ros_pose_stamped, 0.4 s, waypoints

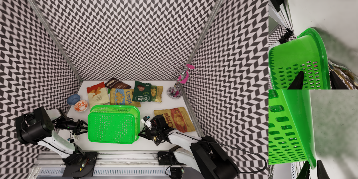R 140 -90 61, -2 89 -45, 57 -36 -74, 12. L 174 290 77, -3 -87 -49, 71 33 -63, 46. Camera -45 -55 793, 64 1 -77, 0 -100 -1
right_pose: {position: {x: 0.1404, y: -0.0904, z: 0.0615}, orientation: {x: -0.812, y: -0.257, z: -0.147, w: 0.503}}
right_gripper: {position: 0.0116}
left_pose: {position: {x: 0.1736, y: 0.2902, z: 0.0774}, orientation: {x: 0.337, y: 0.796, z: -0.469, w: 0.180}}
left_gripper: {position: 0.0461}

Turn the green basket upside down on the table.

right_pose: {position: {x: 0.1407, y: -0.0870, z: 0.0498}, orientation: {x: -0.882, y: -0.143, z: -0.057, w: 0.445}}
right_gripper: {position: 0.0085}
left_pose: {position: {x: 0.1500, y: 0.2911, z: 0.0592}, orientation: {x: 0.230, y: 0.836, z: -0.497, w: 0.043}}
left_gripper: {position: 0.0428}
